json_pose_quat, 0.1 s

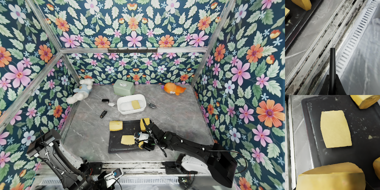R 141 -57 71, 12 61 -78, 98 -21 -1, 64. L -61 87 85, 32 -55 -77, -87 -50 -1, 9. Camera -112 -63 889, 63 0 -78, -1 -100 -1
{"right": {"position": [0.141, -0.057, 0.071], "rotation": [0.212, -0.735, -0.592, -0.255], "gripper": 0.064}, "left": {"position": [-0.061, 0.087, 0.085], "rotation": [0.167, 0.814, -0.472, 0.295], "gripper": 0.009}}

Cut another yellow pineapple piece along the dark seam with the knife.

{"right": {"position": [0.141, -0.059, 0.070], "rotation": [0.205, -0.738, -0.590, -0.254], "gripper": 0.061}, "left": {"position": [-0.058, 0.086, 0.092], "rotation": [0.176, 0.812, -0.467, 0.301], "gripper": 0.001}}
